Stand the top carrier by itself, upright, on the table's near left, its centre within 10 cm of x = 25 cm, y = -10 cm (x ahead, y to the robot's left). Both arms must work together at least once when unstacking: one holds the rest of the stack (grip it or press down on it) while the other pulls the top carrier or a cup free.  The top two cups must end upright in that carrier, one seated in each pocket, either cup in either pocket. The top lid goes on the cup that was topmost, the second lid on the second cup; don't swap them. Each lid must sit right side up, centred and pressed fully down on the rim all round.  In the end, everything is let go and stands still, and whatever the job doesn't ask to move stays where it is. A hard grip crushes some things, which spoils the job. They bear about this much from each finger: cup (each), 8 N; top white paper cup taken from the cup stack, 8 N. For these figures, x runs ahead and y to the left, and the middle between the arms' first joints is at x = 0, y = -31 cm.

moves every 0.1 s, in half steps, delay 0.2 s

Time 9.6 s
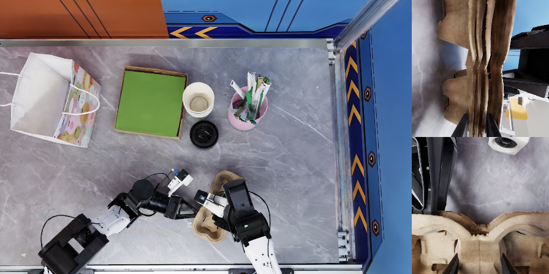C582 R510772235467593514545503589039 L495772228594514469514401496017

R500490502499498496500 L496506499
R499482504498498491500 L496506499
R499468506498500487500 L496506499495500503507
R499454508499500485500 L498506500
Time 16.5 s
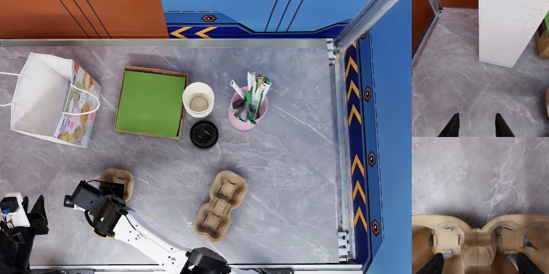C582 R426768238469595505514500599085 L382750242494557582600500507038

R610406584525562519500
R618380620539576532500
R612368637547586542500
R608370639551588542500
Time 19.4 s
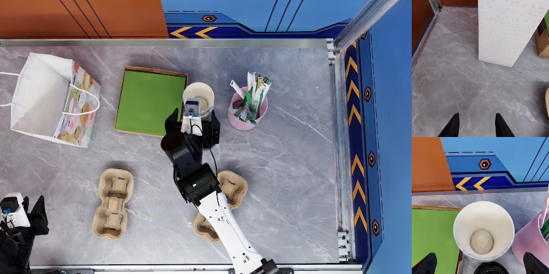C582 R493736300507553585600498493092 L382750241494558581600500507038

R498492500
hold
hold
hold
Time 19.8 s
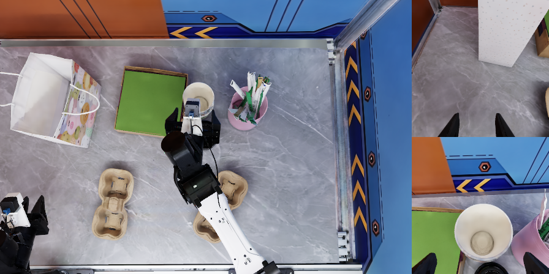C582 R493734300506552585600499493092 L382750241494558581600500507038

R501514506
R503530515
R505544525
R508560534
R506568534494498497500
R500574531491496494500
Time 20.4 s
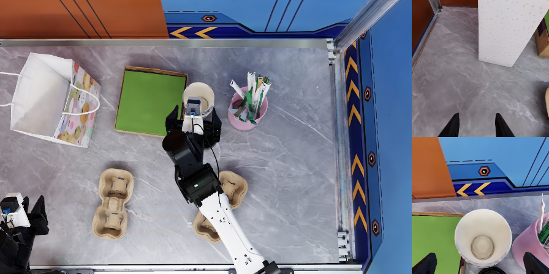C582 R494733302506549587600502492092 L382750241494558581600500507038

R496566530489494494500
R496552530491494494500
R498540534493494497500
R497534536494494497500
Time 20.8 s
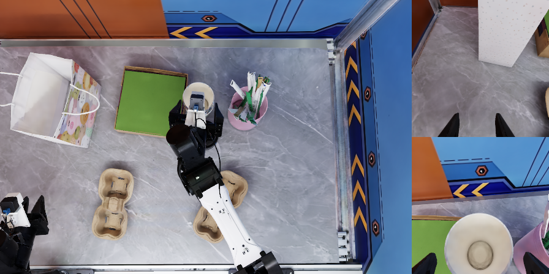C582 R495737306508549587600501491092 L382750241494558581600500507038

R495534536493494497500
R496538534493494497500
R494544523491494494500
R495548513489494494500
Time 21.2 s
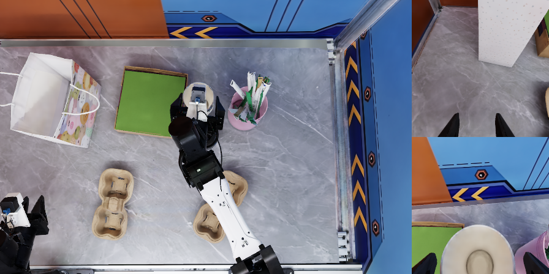C582 R496736311507548587600502491092 L382750241494558581600500507038

R495546507489494494500
R493546507491494494500
R495546505489494494500
R495548505489494494500
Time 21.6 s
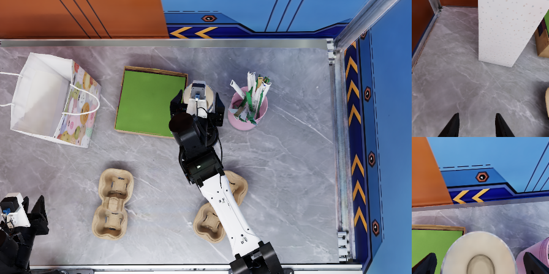C582 R496736313507548587600502491092 L382750241494558581600500507038

R495542505491496496500
R498528502494498497500
R500510500
hold
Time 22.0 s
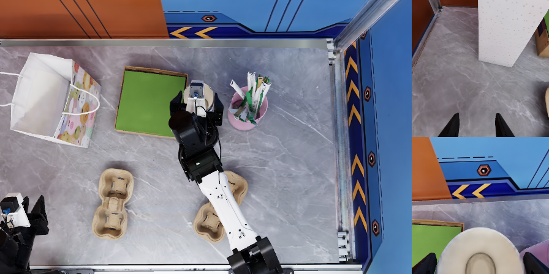C582 R495741313506551586600500493092 L382750241494558581600500507038

R500500498500500500495
R500498498500500500495
R502498498500500500495
hold
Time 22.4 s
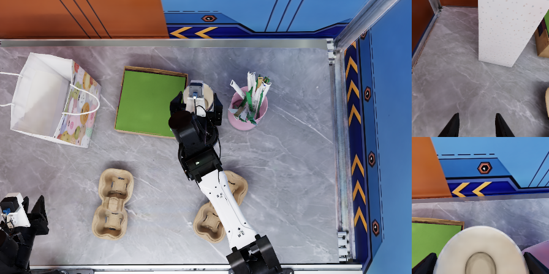C582 R495742313506552585600499493090 L382750241494558581600500507038

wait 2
R500488500
R499478504
R499466506
R499456508
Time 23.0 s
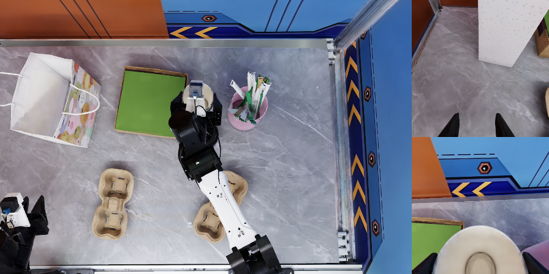C582 R495742313506552585600499493088 L382750241494558581600500507038

R499442506
R499436504
R500424500
R500418498
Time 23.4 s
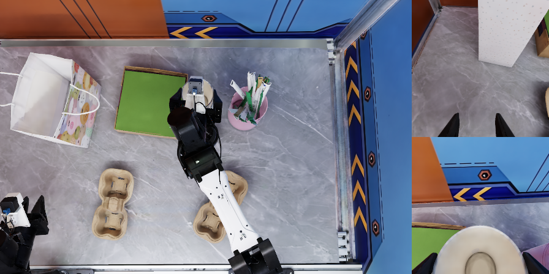C582 R495735314506551586600499493088 L382750241494558581600500507038

R501414494
R503416493494500497500
R503442493493500497500
R504474491489500496500
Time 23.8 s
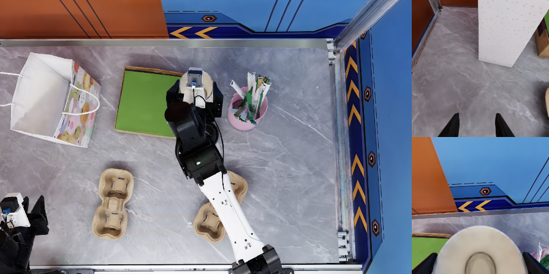C582 R494717315505548587600501493088 L382750241494558581600500507038

R503510493487500493500
R501526496487500493500
R500528500491500496500
R498518502494500497500
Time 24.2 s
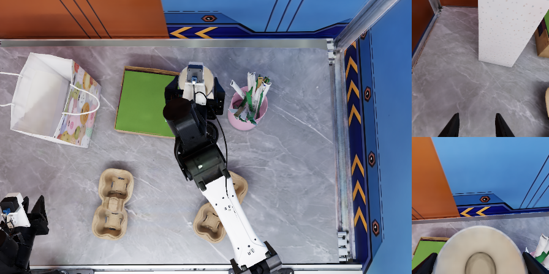C582 R495708314505549587600501494088 L382750241494558581600500507038

R497508504
R497506504
R497504504
hold
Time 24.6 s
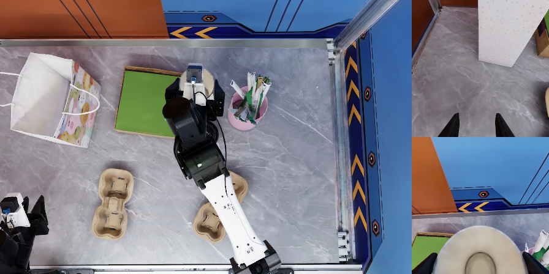C582 R495711314506552585600499494088 L382750241494558581600500507038

hold
R500496502
hold
hold
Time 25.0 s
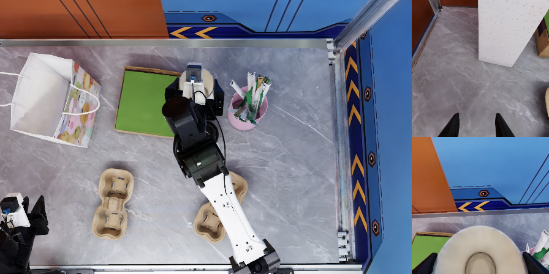C582 R495711314506552585600499494088 L382750241494558581600500507038

hold
R493500484500496500500
R485500471500490500500
R466498432500474500500
R452482397502460502500
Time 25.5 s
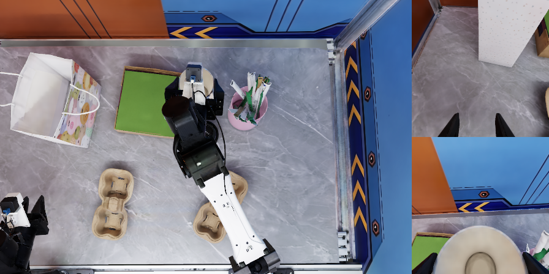C582 R495712314506552585600499494088 L382750241494558581600500507038

R430460365509446508500
R416444354514440513500
R414468353514438513500
R415500360510438510500
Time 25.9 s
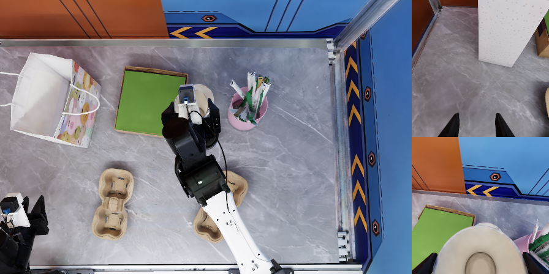C582 R488716295489557582599497515088 L382750241494558581600500507038

R416532364507438507500
R416544364507436507500
R418540364508436510500
R419532360510436512500
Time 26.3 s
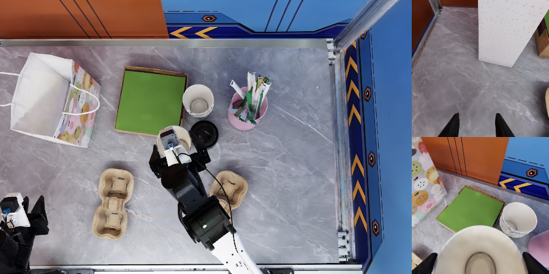C582 R478720276468557576591498540088 L382750241494558581600500507038

R420524363510438512500
R422524365510440512500
R433520383508448512500
R444518398506456511500
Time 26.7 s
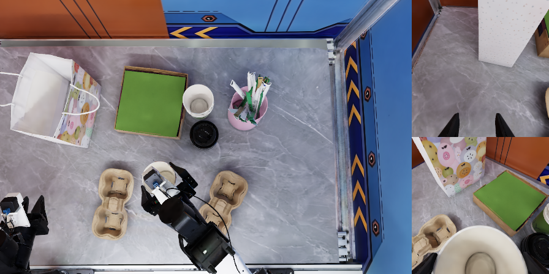C582 R467731254446557562575499566088 L382750241494558581600500507038

R459506425506468511500
R470498443506476511500
R482490464506484511500
R490486478504490511500
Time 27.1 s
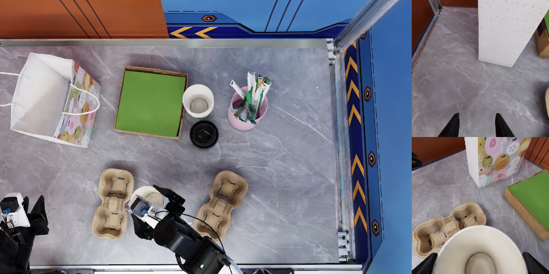C582 R459736240434556549559499580088 L382750241494558581600500507038

R495486483504492509500
R497488483502494509500
R499490485503494507500
R499490484503494507500
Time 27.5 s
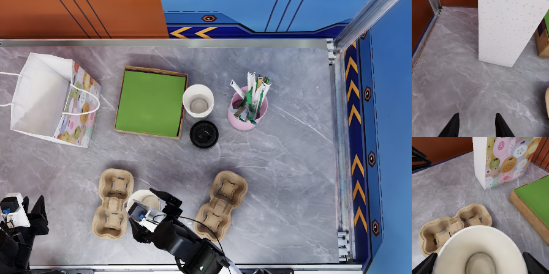C582 R458736238431555548557500582088 L382750241494558581600500507038

R498490487503496507500
R498492491
R499498496
hold
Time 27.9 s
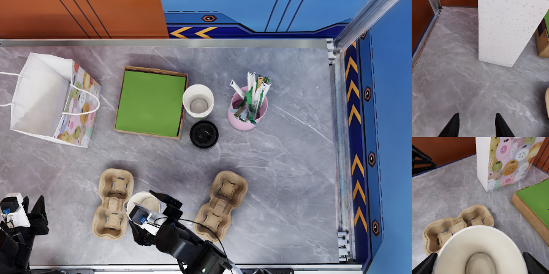C582 R458735236429552547555500583088 L382750241494558581600500507038

hold
hold
hold
hold
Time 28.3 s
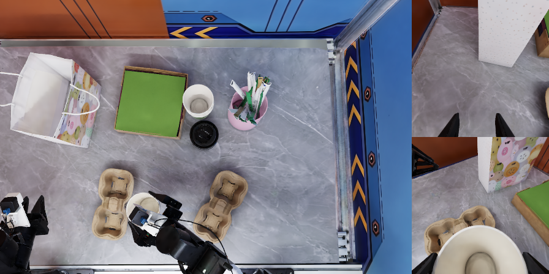C582 R457735236428551547555500584088 L382750241494558581600500507038

R486502510
R470504519
R438508537
R411506552
R392496565
R389490568503502505500
R398492564503504505500
